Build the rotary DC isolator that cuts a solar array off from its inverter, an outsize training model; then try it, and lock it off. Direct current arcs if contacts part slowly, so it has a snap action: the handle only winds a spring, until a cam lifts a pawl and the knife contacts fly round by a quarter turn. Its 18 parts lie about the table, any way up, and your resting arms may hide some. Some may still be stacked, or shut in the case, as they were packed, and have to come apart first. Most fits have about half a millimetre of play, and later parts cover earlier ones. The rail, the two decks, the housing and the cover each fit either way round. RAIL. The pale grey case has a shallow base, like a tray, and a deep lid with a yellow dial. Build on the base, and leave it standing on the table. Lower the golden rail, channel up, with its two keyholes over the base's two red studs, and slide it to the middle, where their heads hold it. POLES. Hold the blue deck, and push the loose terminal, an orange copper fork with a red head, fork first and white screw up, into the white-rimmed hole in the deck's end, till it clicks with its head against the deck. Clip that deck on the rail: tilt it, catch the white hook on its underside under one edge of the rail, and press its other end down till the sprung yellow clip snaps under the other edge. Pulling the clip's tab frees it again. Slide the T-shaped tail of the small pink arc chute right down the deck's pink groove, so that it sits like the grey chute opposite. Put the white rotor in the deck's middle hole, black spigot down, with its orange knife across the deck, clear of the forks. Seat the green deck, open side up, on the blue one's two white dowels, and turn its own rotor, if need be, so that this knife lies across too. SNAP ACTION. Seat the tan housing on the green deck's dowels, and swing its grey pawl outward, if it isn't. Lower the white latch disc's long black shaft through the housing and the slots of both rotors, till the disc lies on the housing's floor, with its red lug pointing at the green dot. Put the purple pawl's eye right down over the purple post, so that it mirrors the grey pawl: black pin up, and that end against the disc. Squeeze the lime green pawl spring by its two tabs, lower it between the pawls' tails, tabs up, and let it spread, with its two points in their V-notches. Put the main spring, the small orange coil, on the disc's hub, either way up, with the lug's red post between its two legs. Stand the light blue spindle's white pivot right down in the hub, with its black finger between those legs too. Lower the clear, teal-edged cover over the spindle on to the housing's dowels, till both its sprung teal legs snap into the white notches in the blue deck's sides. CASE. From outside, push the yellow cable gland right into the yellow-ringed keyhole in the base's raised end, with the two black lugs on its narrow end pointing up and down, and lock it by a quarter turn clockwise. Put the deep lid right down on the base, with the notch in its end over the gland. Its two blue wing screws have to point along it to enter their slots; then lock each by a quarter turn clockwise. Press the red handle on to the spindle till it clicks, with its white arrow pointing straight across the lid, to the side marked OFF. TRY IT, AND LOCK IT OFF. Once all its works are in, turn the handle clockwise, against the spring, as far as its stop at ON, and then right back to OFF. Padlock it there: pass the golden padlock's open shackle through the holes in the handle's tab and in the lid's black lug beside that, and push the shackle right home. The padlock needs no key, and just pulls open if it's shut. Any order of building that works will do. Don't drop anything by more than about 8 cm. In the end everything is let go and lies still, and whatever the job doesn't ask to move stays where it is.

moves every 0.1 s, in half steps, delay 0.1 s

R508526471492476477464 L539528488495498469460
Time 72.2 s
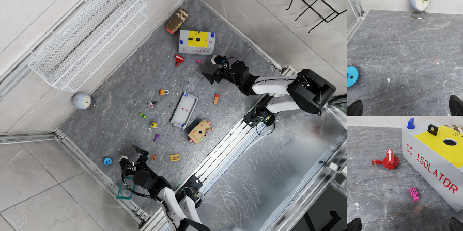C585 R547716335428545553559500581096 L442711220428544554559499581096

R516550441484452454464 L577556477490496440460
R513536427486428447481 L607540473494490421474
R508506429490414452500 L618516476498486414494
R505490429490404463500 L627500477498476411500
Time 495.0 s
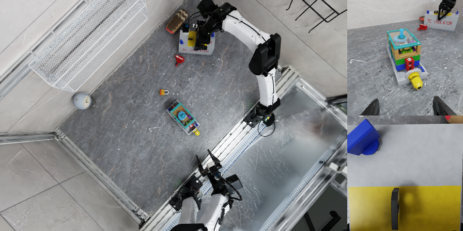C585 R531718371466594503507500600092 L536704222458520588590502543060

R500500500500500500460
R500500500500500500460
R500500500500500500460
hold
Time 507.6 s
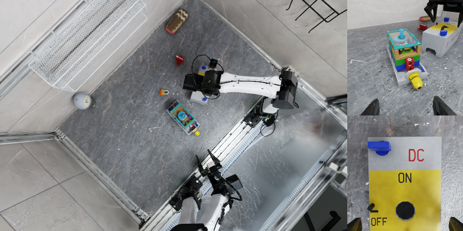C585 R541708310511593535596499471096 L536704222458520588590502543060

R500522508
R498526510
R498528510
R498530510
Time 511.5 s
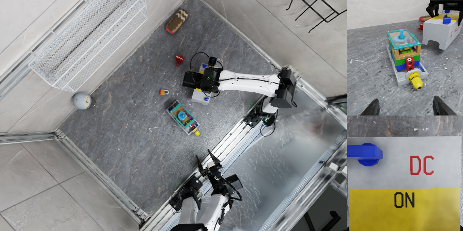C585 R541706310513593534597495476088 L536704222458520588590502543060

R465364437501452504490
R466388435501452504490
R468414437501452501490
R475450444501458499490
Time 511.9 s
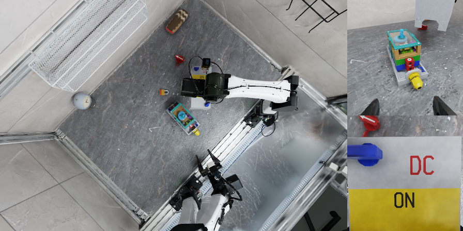C585 R532687300499593537600501500088 L536704222458520588590502543060

R477470453502464496490
R484480468501472499490
R485480478501478501490
R481478474500476503490
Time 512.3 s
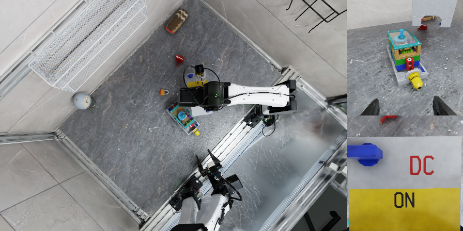C585 R529684293496593536598497517088 L536704222458520588590502543060

R471478464500472506490
R454478439498456507490
R443480419498444507490
R433480409498438507490
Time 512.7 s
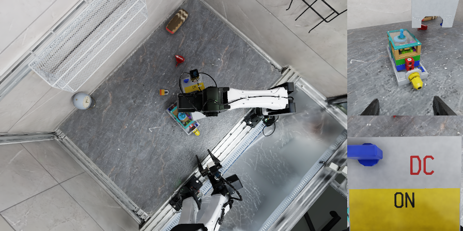C585 R525683287492593536595496532088 L536704222458520588590502543060

R429482408497438508490
R433482420497446511490
R440482433497454514490
R453490453497466514490
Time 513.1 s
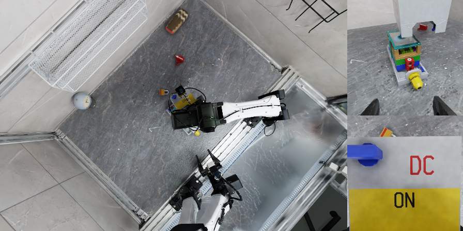C585 R516684274483593531581496558088 L536704222458520588590502543060

R461498465497476514490
R471508478497486514490
R481522485498492510490
R490522490497494508490
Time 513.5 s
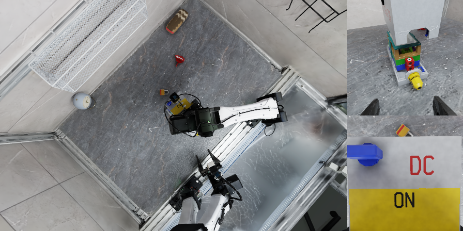C585 R513687270479593529575496566088 L536704222458520588590502543060

R492508488495496510490
R490490490495496513490
R492476488494496514490
R492476488494496514490
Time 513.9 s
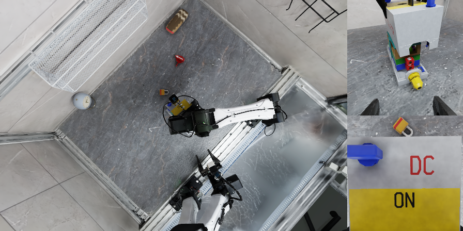C585 R513693270481593530574494567088 L536704222458520588590502543060

R492476488494496514490
R492476488495496513490
R492476488495496513490
R492476488494496511490
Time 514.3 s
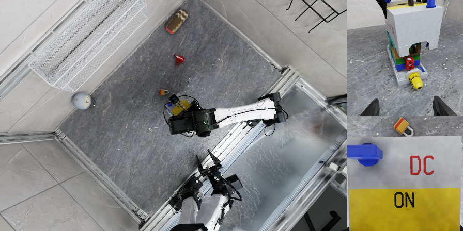C585 R513693270480593530574495567088 L536704222458520588590502543060

R495476491495498510490
R499478496498500507490
R500484500
R501492501
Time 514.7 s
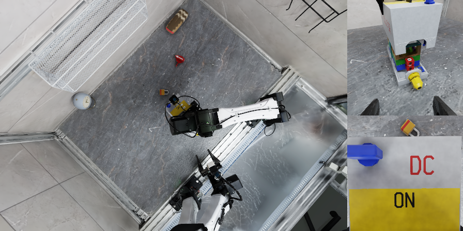C585 R512691269476593527573499568088 L536704222458520588590502543060

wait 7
R498502504
R496506507
R494508508500502500490
R494512508
R493516507
R494520506500502500490
R494520506
R497520506
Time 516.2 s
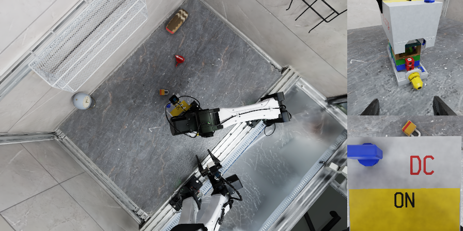C585 R512690268475593527573500568088 L536704222458520588590502543060

R497516506
R497516506
R497516506
R498516507
R498514507
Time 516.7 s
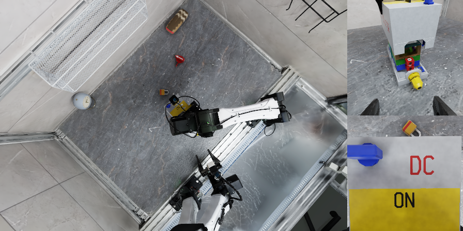C585 R512691268475593527573500568088 L536704222458520588590502543060

R500512506
R498506504
R499504501
hold
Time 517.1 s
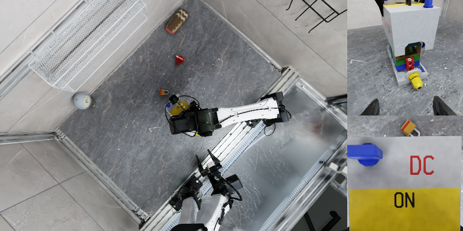C585 R512692269475593527573500568088 L536704222458520588590502543060

hold
R499508499
R497514500
R497520500
R497524500
R497524500
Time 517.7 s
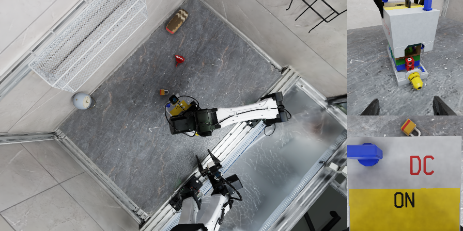C585 R511694269475593527573500568088 L536704222458520588590502543060

R494522500
R496528498
R496532498
R496536498499502501490
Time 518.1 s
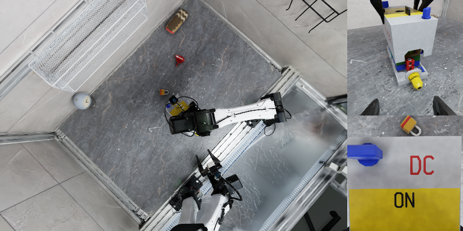C585 R511698269476593527573499568088 L536704222458520588590502543060

R494530500
R494524500
R496518498
R499516499
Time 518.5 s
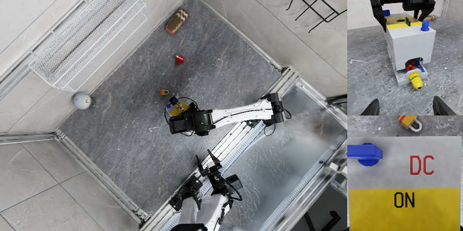C585 R512703269476593527574499567088 L536704222458520588590502543060

R499514499500500500490
R500514497
R500508497
R501508499
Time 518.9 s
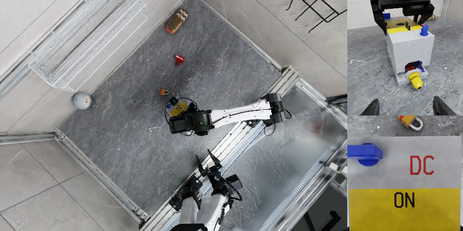C585 R511705269476593527574499567088 L536704222458520588590502543060

R501506499
hold
hold
hold
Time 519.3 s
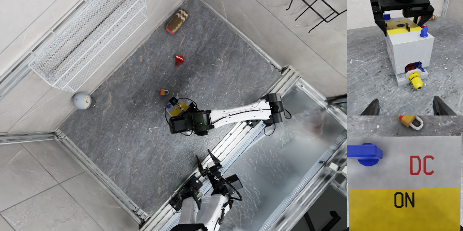C585 R511706269476593527574499567088 L536704222458520588590502543060

R502508496
R502512493499498499490
R502518493
R500518492
R500520492
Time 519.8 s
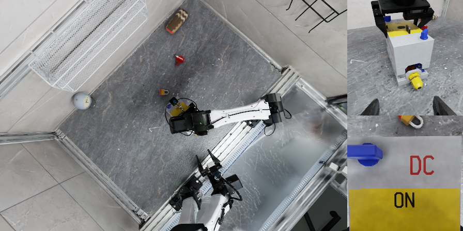C585 R512707269476593527574499567088 L536704222458520588590502543060

R500520492
R502522493
R503522494
R503518494
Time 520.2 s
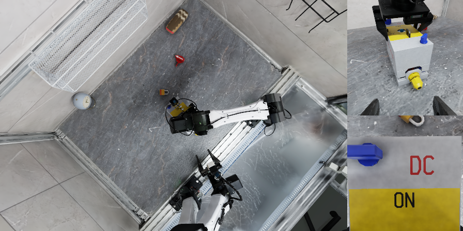C585 R512710269476593527574500567088 L536704222458520588590502543060

R503512494
R504512493
R504512493
R504512493
R503512494
R503512494
R503512497
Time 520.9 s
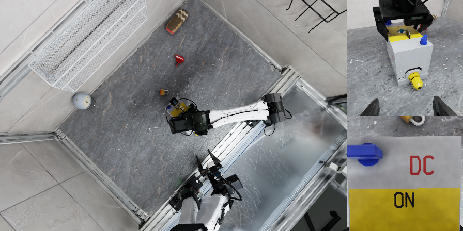C585 R512710269475593527574500567088 L536704222458520588590502543060

R503512497
R503512497
R503512497
R503512497
R503512497
R507508499500500494514
R513506502502500493509
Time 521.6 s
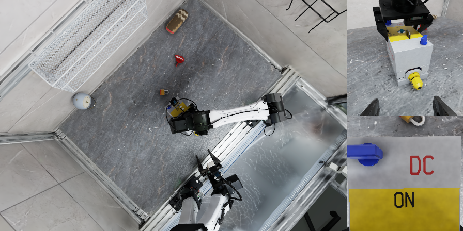C585 R512710269475593527574500567088 L536704222458520588590502543060

R517488503502500490509
R517466503502500490500
R508434500500500494500
R499408499499498499500
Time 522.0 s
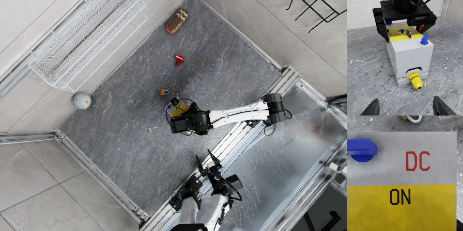C585 R513709269477593528574498567096 L536704222458520588590502543060

R494408494494492503500
R495422491490486504500
R517452489479466495500
R534460490471448492500
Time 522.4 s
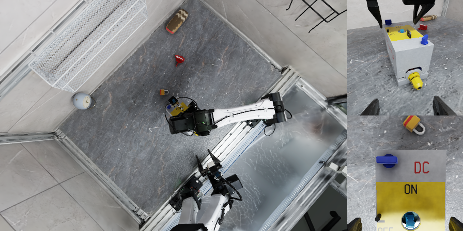C585 R511700268474593525572502569096 L536704222458520588590502543060

R561456509458424493500
R581454522449406496500
R573452533448394506500 L497506506469502508468
R557454534449388518500 L494512511437504512468
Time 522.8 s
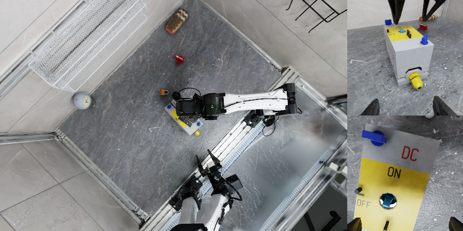C585 R520697274477597500550512585096 L536704222457520588590503543053

R546462525461390537500 L494494525413504510483
R545470518467394553500 L498480535399508507500
R549466511478404579500 L506472544394516504500
R541456514486414601500 L512474544391522501500
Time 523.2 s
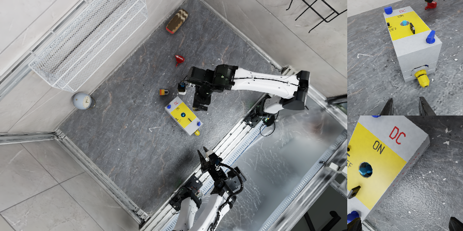C585 R530697285473592471509533594096 L534698228453547575588517544029

R549460514491426619500 L520486547394538493500
R549460514495432629500 L524498549401550483500
R553470516497442627464 L518506549414562471500
R553476518498448626464 L520504553428570458500
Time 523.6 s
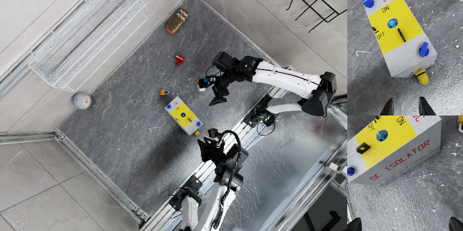C585 R544700290447572454469534589088 L533691240461577550592529527029

R541474519498458615481 L520506556445570453500
R532472519500466605500 L522504559458570449500
R515472516501472585500 L524504554471560455500
R511472514500480569500 L524502554483550461500
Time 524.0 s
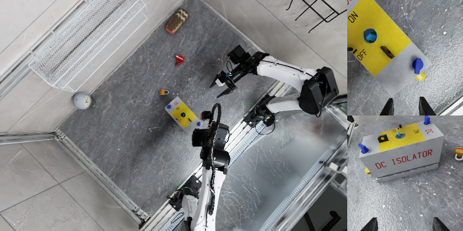C585 R552704297429543445445514582061 L529692250487594531599515498029

R501464504497488549500 L527510535491536473500
R494454503498494538500 L525516518495526480500
R490450501495498527500 L524512508498518486500
R491454503491500520500 L520508509500510489500
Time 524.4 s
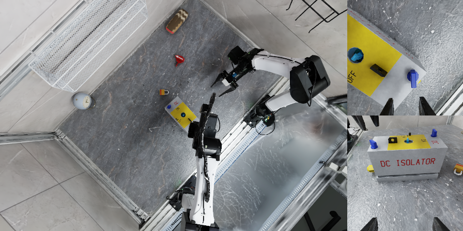C585 R554705298427532440437500577061 L529693254500597525598505483029

R490458504488502514500 L515508507500506489500
R490462504487502512500 L514508509502504490500
R494468503487502510500 L514508509502504490500
R497478500487502504500 L511508509502504490500
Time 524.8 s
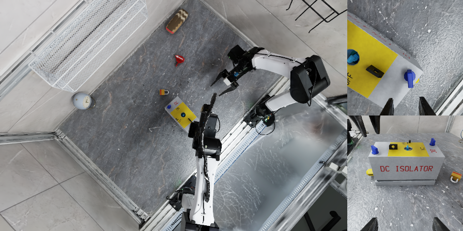C585 R553702298425527439436496577061 L530694254502597525598503480029

R500488497490502501500 L510504510502504493500
R500494497494502500500 L507502510503502494500
L505500509
L504498507
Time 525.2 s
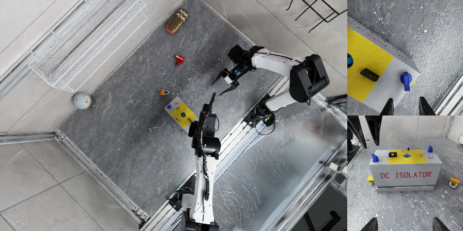C585 R552700298424523439437498577061 L531694255505597525598500479029

hold
hold
hold
hold
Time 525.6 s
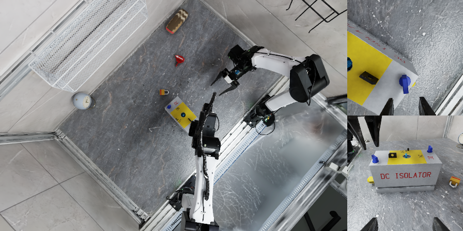C585 R552700298424523439437499578061 L532694255506596526598499479029

hold
hold
hold
hold
